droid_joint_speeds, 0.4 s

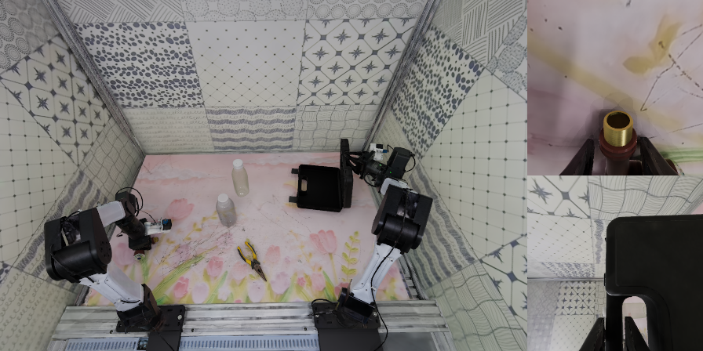R joints -27 114 76 19 -70 66, 505 -380 215, 71 69 -13, -2 -16 -99, 17. L joints 19 98 52 -43 -1 89, 257 398 15, 0 0 -100, -93 -36 0, 40. Camera -129 -58 879, 63 0 -77, -1 -100 -1

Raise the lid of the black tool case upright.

[-0.07, 0.14, -0.08, 0.76, -0.10, 0.64, 0.99, 0.00, 0.00, 0.00, 0.00, 0.00, 0.00, 0.53]
